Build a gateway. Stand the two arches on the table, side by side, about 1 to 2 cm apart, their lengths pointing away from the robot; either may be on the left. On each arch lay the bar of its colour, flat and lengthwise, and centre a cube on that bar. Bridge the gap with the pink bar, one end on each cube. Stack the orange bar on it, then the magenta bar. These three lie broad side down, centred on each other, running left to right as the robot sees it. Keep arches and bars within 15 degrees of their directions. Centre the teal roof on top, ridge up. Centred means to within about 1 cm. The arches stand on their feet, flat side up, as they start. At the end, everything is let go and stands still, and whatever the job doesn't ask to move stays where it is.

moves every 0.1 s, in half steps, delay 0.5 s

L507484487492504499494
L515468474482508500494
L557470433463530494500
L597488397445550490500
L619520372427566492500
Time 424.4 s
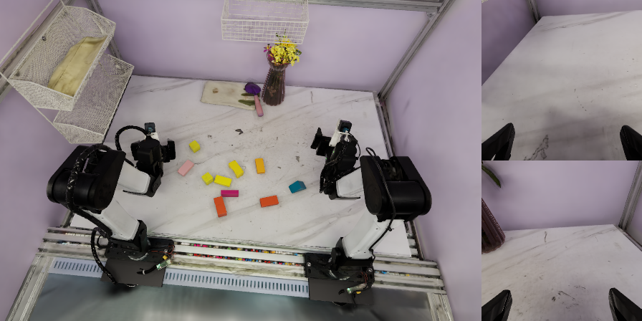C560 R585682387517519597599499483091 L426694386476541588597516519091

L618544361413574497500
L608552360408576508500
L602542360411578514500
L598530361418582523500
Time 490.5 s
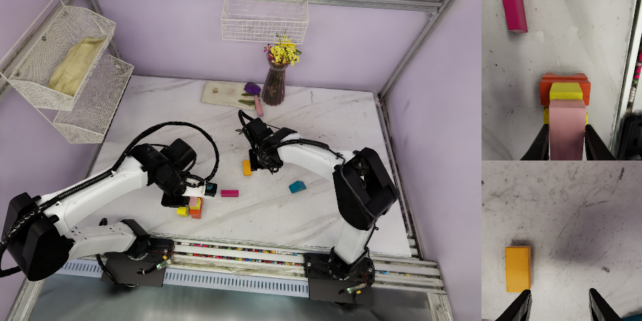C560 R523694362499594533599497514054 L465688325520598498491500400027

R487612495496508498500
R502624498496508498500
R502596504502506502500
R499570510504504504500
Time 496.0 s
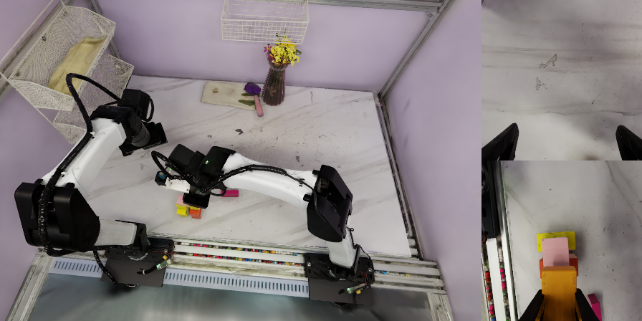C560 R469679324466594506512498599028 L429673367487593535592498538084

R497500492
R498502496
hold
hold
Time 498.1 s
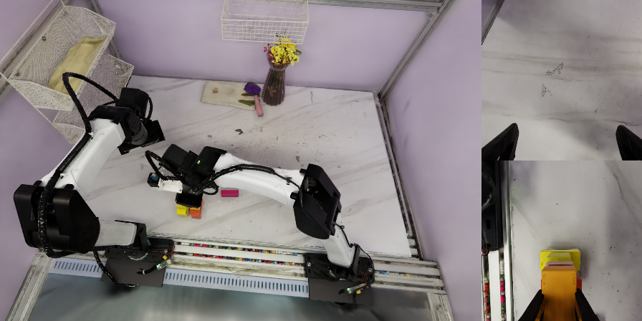C560 R463682324462593502506501600028 L427671369483591538591500541084

hold
R502502502
R504502502
R504502502
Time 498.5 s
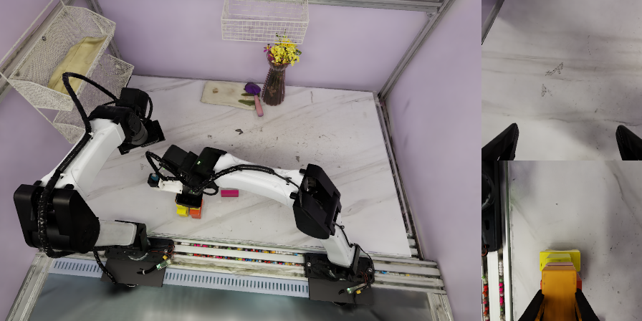C560 R463683324462593502506500600028 L427671369483591538591500541084

R504502502
R504502502500502496529
R504502502500502498529
R504502502500502498519
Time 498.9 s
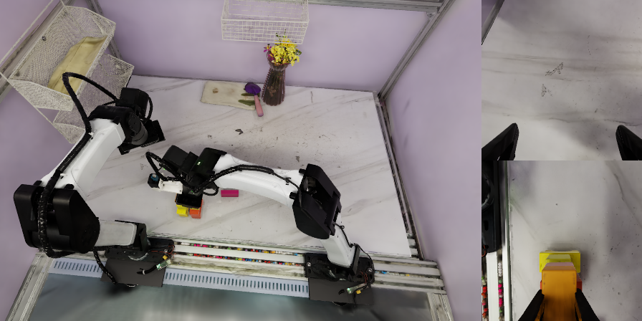C560 R462683324462592502506500600028 L427671369483591538591500541084

hold
R500496500
R498494500
R504464498498498500500
R508432497498498498500
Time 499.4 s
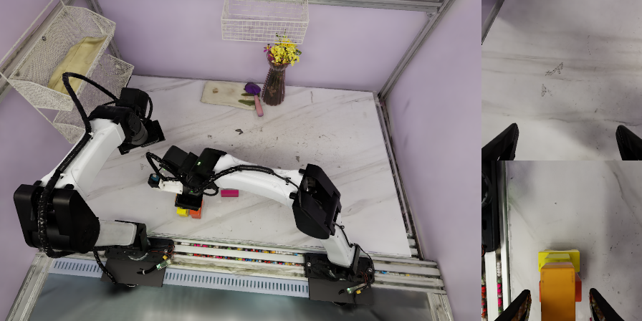C560 R463684324463593503507500600055 L427671369483591538591500541084

R549422511498492502500
R593428524499486506500
R644464527498480502500 L512478499500502502500
R661472535498478504500 L526454499503504506500
R654486532501472508500 L577450504513510507500
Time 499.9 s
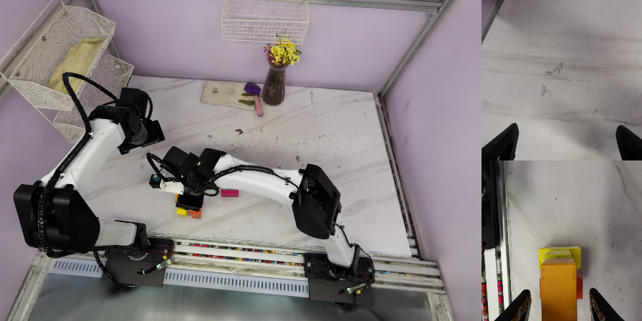C560 R464683324464593502507501600055 L427671369483591538591500541084

R645496525499466510500 L617460507519512510500
R643506521499462510500 L642488493521514512500
R641510521501460510500 L642500489525508511500
R643512517501458510500 L635508481529506509500
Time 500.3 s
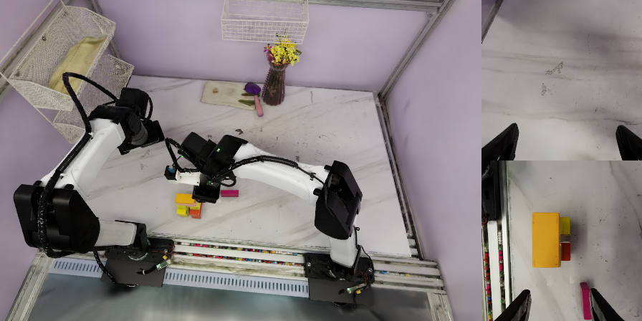C560 R479676328466594500505502600055 L427671369483591538591500541084

R642514515501458510500 L630516472533504508500
R642518515499458510500 L620526453533506507500
R642522513499456508500 L612536436533506507500
R640528509499458508500 L598546423533506505500
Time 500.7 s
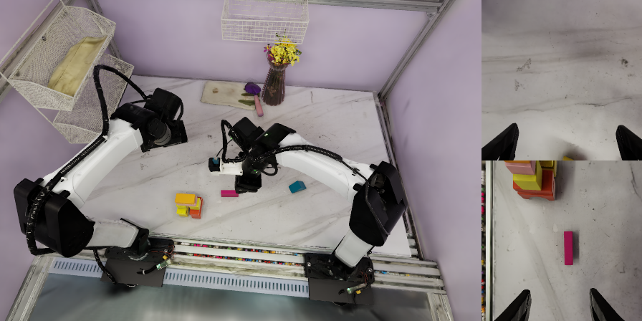C560 R506678335466594496497503600055 L449666367487587547596500527084

R638538507499458508500 L591550414534506502500
R608550498495462509500 L577568413532504501500
R580554493493466509500 L569582414532502497500
R536536482493472509500 L540590441526500499500
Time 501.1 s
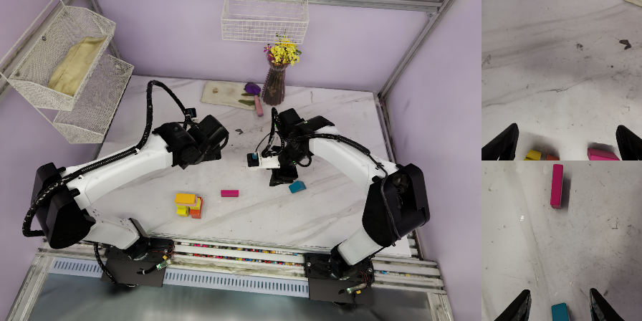C560 R532682343465593494487502599055 L474668358492580559599500513084

R510516479495480509500 L516588466522498500500
R496504480495486509500 L499554494518494498500
R494502481493492509500 L497522506516494498500
R494502481493496507500 L499502508514496498500
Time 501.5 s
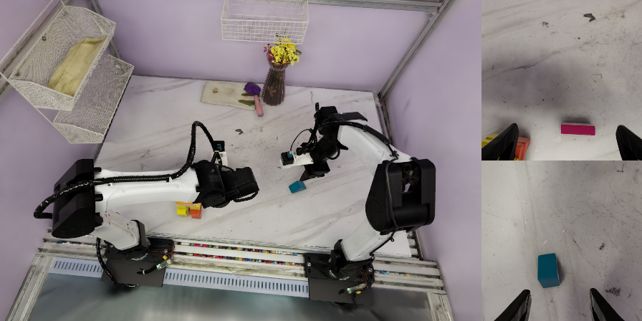C560 R555687349465593492476499597055 L491678341499573568600500502084

R494502481493498507500 L497500506512498503500
R496502482491498507500 L490502505511500507500
R497500486492500505500 L488504505509500509500
R499498490494500503500 L488504503507500509500
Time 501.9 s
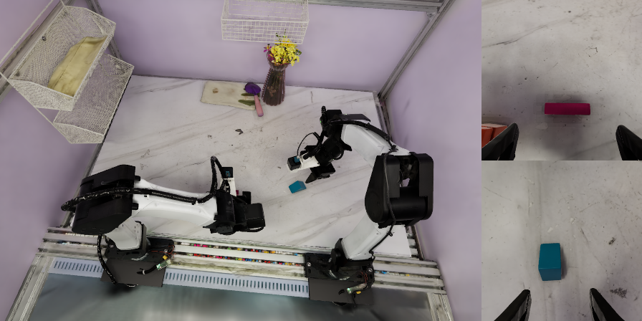C560 R558691348465593489467499594055 L495691333500569572600499500084

R499500494 L490504503505500508500
L492502501
L494502501
L496502500
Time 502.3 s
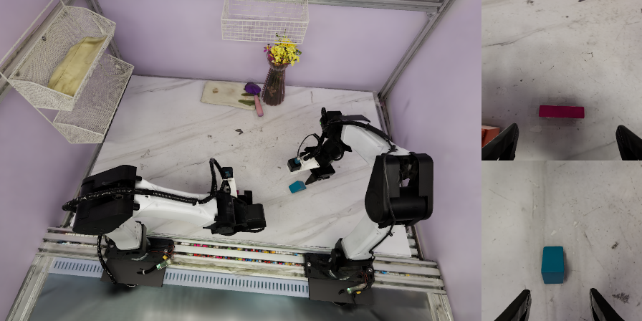C560 R558691347464592487465499594055 L496690334502567574600496502084

hold
hold
hold
hold
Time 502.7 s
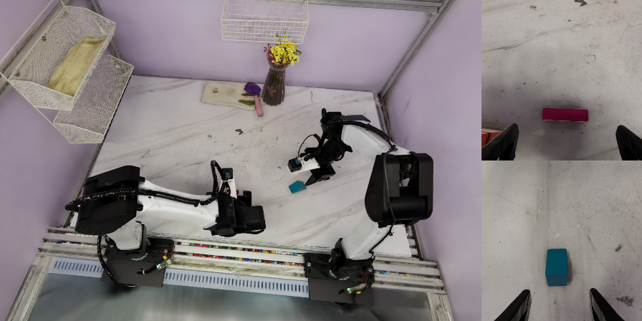C560 R558691346463592485465501594055 L495691334500565576600498502084

hold
L505522513500500498500
L511544529499502494500
L509566531
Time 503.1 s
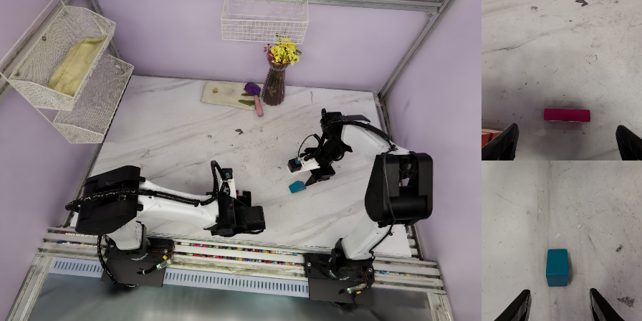C560 R558691346463592485465501594055 L495691334499565576600499502084

L511570527499504494500
L518552514499504492500
L519536508499504492500
L519514506499502490500
L515506506497500492500
L513502505497500494500
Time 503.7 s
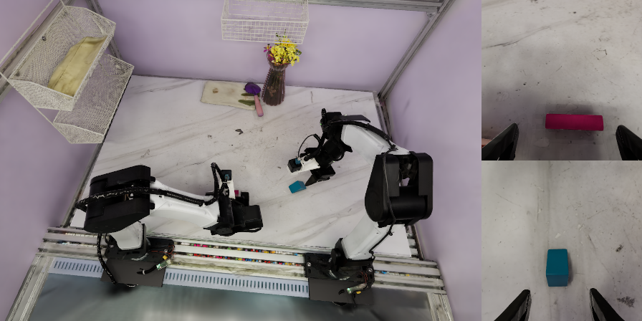C560 R558691346463592485465501594055 L493699337498564576600502501084

L511502505
L511500505
L511500505
L508500503
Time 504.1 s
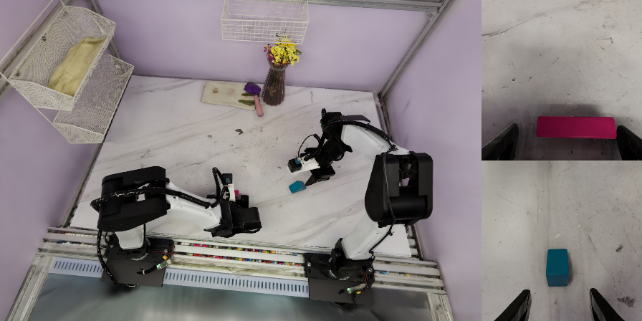C560 R558691346463592485465501594055 L494705338499564577600502499084

L508500501
L508500499
L506498499
L504498500
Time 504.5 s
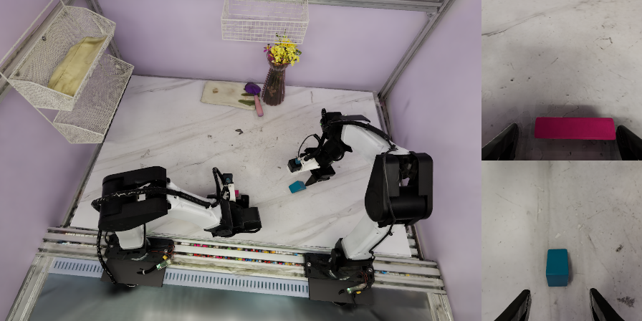C560 R558691346463592485465501594055 L494705338500564577600501500084

L504498502
L504496502
L504496502
L502498500
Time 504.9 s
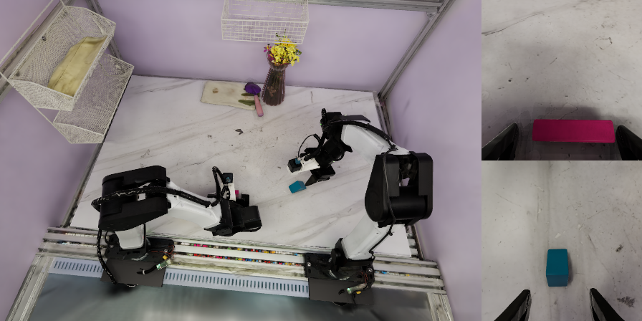C560 R558691346463592485465501594055 L494705338500565576600501499084

hold
hold
hold
L498500500500500500462
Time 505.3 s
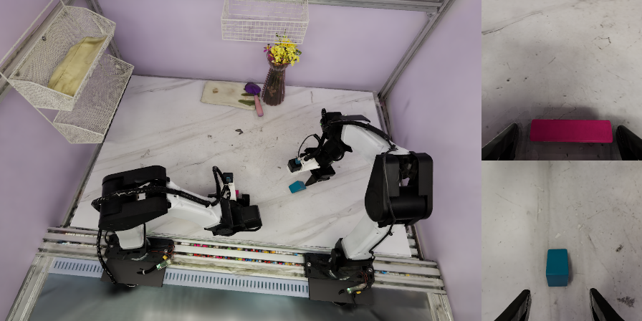C560 R558691346463592485465501594055 L495705338500565576600500499084

L498500500500500500462
L500500500500500500480
L498500500500500500487
L498500500500500500487
L498500500500500500487
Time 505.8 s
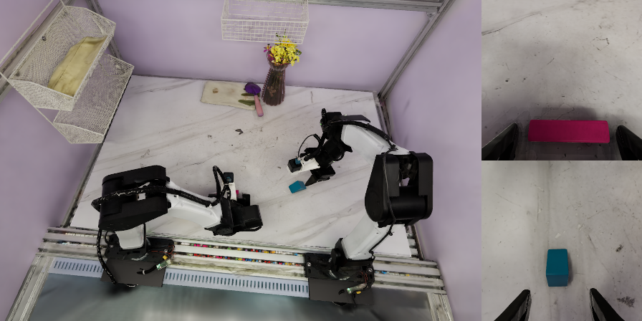C560 R558691346463592485465501594055 L495705338501565576600500499075

L490466499499500506490
L481430496499500510490
L486374502499500508490
L492334505
L468336505500500504490
L438356503499502508490
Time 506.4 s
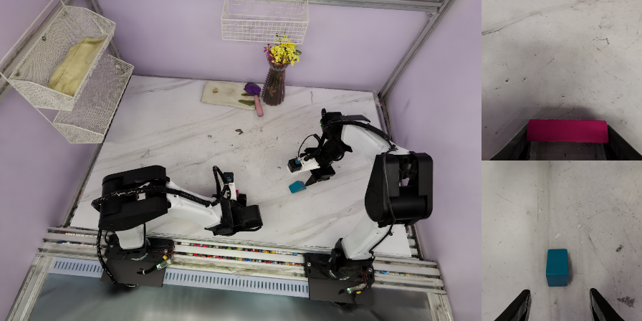C560 R558691346463592485465501594055 L495705338500565576600500499059

L421416492496526541490
L430458485495548565490
L446486480493568583490
L453500479492576591490
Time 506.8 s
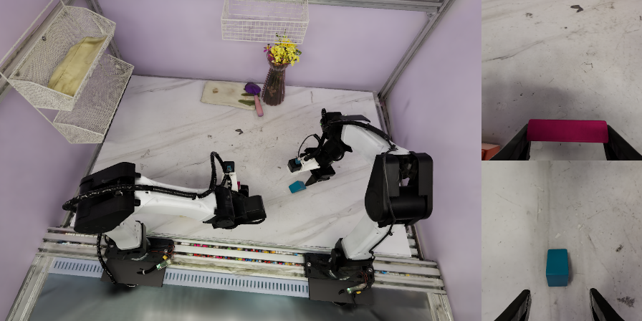C560 R558691346463592485465501594055 L497685339502565576600497500059

L455504477492582593490
L457504478494584593490
L461504478494586593490
L464504480496588591490
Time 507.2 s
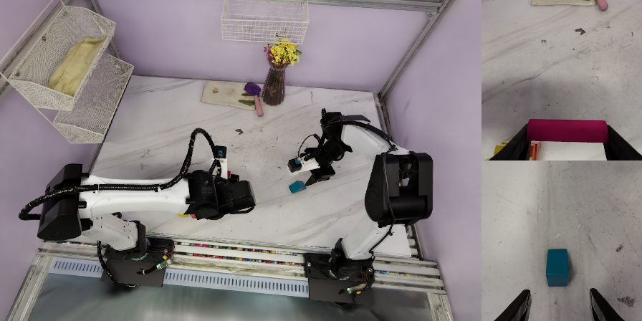C560 R558691346463592485465501594055 L488670339502565576599511487059

L466504480496588591490
L465506478496590591490
L467504477496590589490
L469506477496592589490
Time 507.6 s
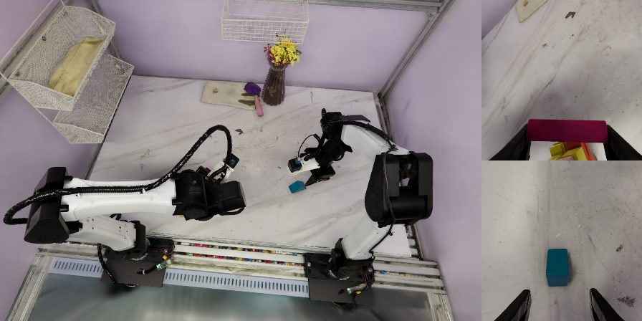C560 R558691346463592485465501594055 L483669336502568573574548453059

L469506477495592587490
L469508477495594587490
L469510475495594585490
L469510475495596585490
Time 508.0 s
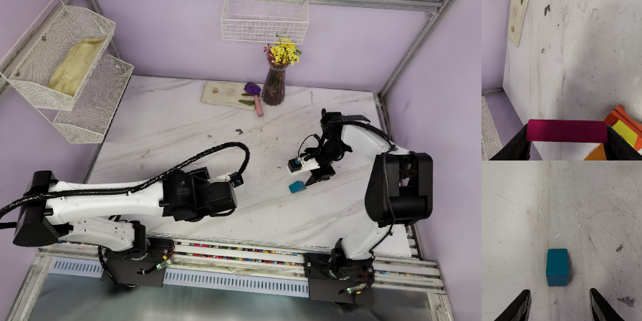C560 R558691346463592485465501594055 L478669334502570571523569431059

L469512475497596583490
L469514475497596583490
L469518473497596583490
L469522473497596581490
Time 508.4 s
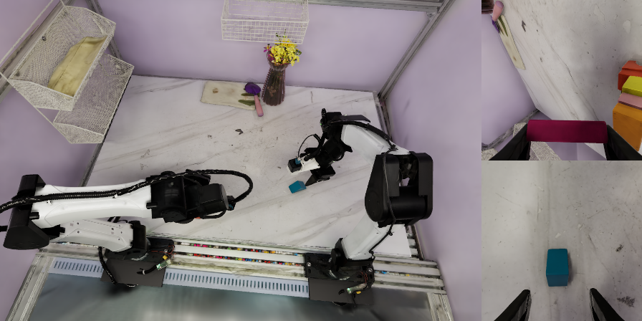C560 R558691346463592485465501594055 L473669332502573569463565433059

L474526479498586573490
L480530482499576563490
L489524487499554542490
L497516488499534526490
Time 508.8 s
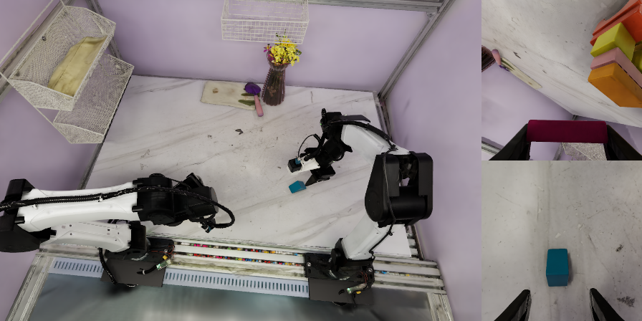C560 R558691346463592485465501594055 L468670329504575567417540460059

L503508492497518510490
L503508494498510504490
L503508494498506502490
L503506494
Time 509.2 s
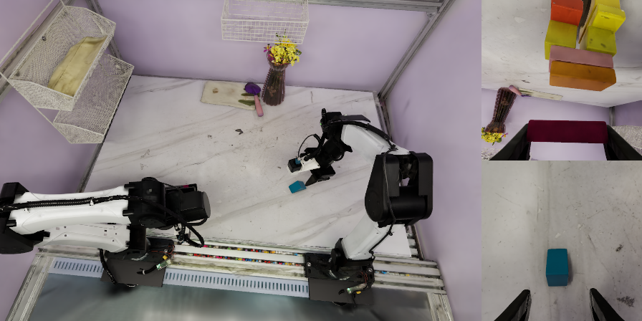C560 R558691346463592485465501594055 L464673327504576565400508497059

L501506494
L502504496
L500504498
hold
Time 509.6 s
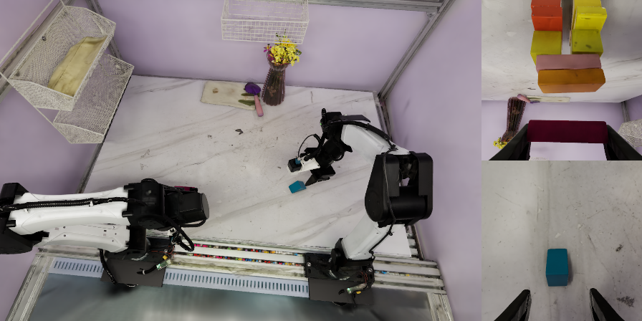C560 R558691346463592485465501594055 L464673326504576564400500506059

hold
hold
hold
R494526499502500500500 L498510500
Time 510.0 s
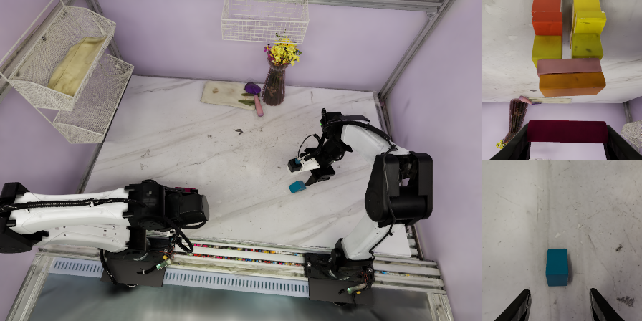C560 R558691346463592485465501594055 L464674326505577564400499508059

R487554495504500502500 L494522501
R487578491 L494526501
R489588487 L498524502
R489568493500502500500 L502516504
R489548495 L504512504
R489526495500500502500 L502506502
R491516491 L500504502
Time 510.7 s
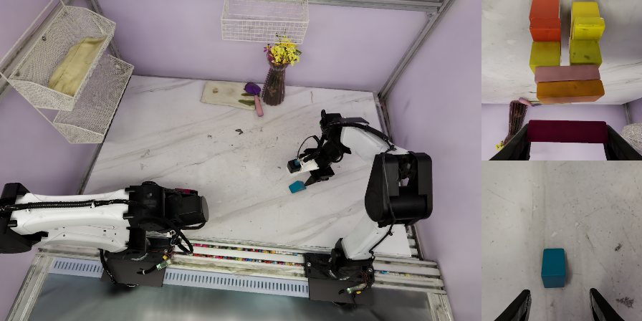C560 R558695346463592487466499594055 L463677325504577564400499508059

R493512487
R492510485
R492508485
R492508483
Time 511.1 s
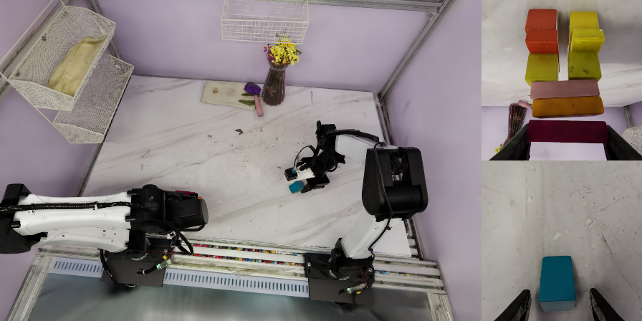C560 R557704346463592487467499594055 L463680325505577564400499508059

R492508485
R493504489
R495502494
R496500498
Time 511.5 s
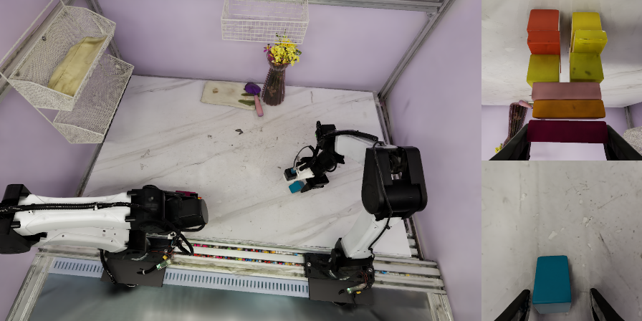C560 R557705346463592488467499594055 L463680325505577564400500508059

hold
hold
hold
hold
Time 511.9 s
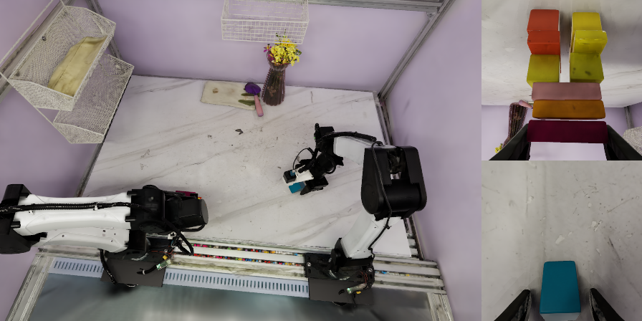C560 R557706344463592486466500594055 L463680325505577564400500508059

hold
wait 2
R500500500500500498461 L500500500500500500522
R500500500500500498461 L500500500500500500522
R502500500500500498481 L500500500500500500516
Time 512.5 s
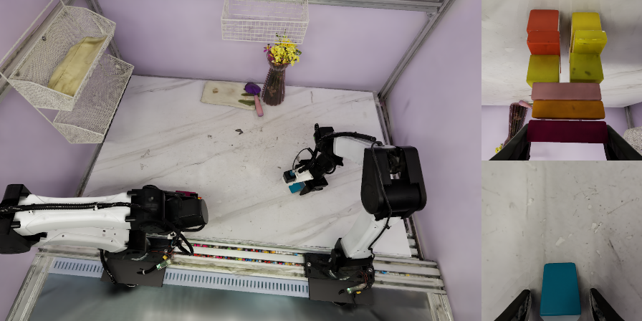C560 R556706344462592486466500594055 L463680325505577564400500509059

R502500502500500500488
R504500502500500500488
R502500502500500500488
R502498502 L492474499494496501500
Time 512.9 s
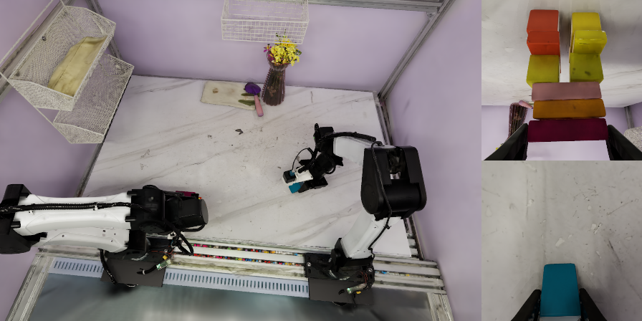C560 R556706344462592486466500594032 L463680325505577564400500509072

R502498500 L486450498490490501500
R498470496 L470450505477464490500
R491440491498500498490 L459464510464440482500
R446416486500506500490 L447492512455422477500
R404400484504512500490 L452502505455416471500
R370402474504516500490 L464506500456416463500
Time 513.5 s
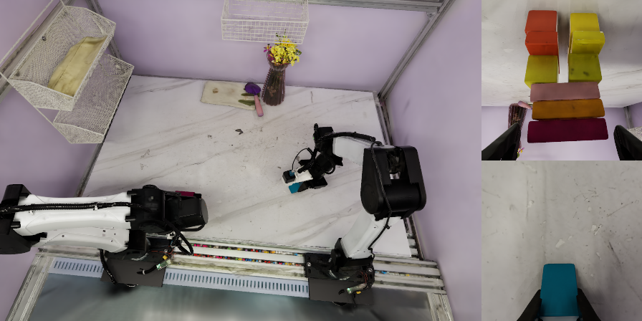C560 R556706344462592486466501594029 L462679325504578563400499508080

R364412468502526500490 L470504501459414458500
R364420472500534500490 L476504503463412454500
R365422476500538500490 L480500504469412451500
R362422485504542500490 L485500508472412447500
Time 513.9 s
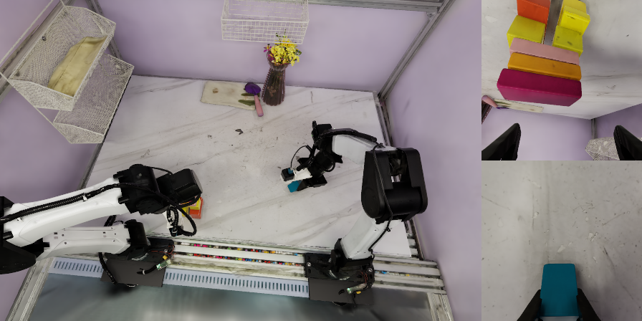C560 R549698343463592486466501594029 L454674330491588547405507468080

R362424487506542499490 L485498510476410446500
R362428489506544499490 L488496515480410444500
R362436491506544499490 L490496519484412441500
R364444489504544498490 L489494525489412439500
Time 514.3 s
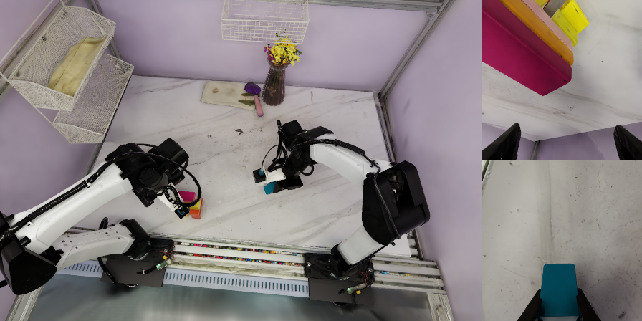C560 R529689336463592486469502595029 L446676332488595527429511430080

R364446489504542498490 L487494530495412438500
R360446487506540499490 L484498534500412440500
R356446487506536501490 L479504532502412439500
R378462491506532503490 L481508528502426447500
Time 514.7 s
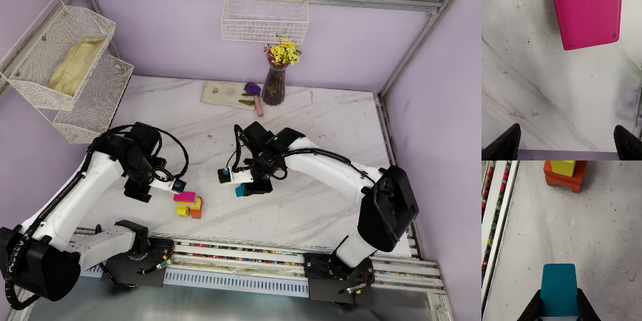C560 R505679329463592490480503598029 L438679334500599512476511403080

R401478497505526506490 L483506526503440457500
R450488505504522504490 L498498522507466471500
R475484513507516505490 L510494519506484479500
R488478517509512507490 L516492514506494485500
